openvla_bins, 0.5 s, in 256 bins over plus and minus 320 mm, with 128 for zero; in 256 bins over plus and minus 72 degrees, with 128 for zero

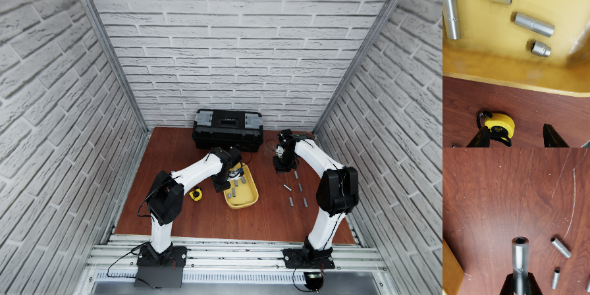R 295 121 907, -6 61 79, 100 5 4, 11. L -12 185 852, -8 58 81, 37 77 -52, 50. Camera 891, 1 -63 -78

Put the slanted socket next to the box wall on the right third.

149 142 154 128 130 132 13 148 127 131 121 132 139 137
